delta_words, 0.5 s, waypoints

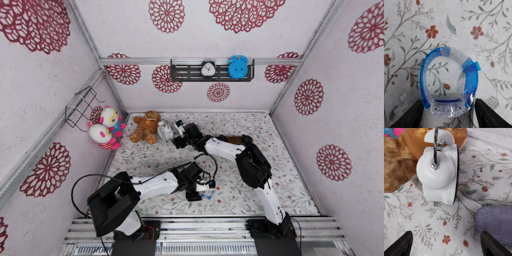R -85 705 508, -63 58 52, 72 16 68, 80. L 40 777 219, 48 88 -1, -1 0 -100, 62. Camera 799, 0 77 64, 100 0 0

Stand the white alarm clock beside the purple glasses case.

R left 11 up 34 away 8 tipaway 3 cw 1 tipleft 4 open 1 L close 1
